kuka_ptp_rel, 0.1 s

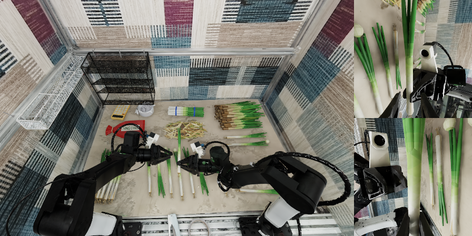R joints 41 98 29 53 -36 80, 241 33 109, 20 95 -23, -7 -22 -97, 13. L joints -13 85 38 1 61 -45, 276 88 129, 12 -92 -36, 1 -36 93, 28. Camera -45 51 798, 63 -1 -78, -4 -100 -1

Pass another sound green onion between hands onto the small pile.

R: PTP_REL {A1 0.08, A2 -0.16, A3 0.01, A4 -0.27, A5 0.32, A6 -0.18}
R: GRIP(10.1)
L: PTP_REL {A1 -0.03, A2 -0.07, A3 -0.01, A4 0.05, A5 -0.02, A6 -0.05}
L: GRIP(29.3)
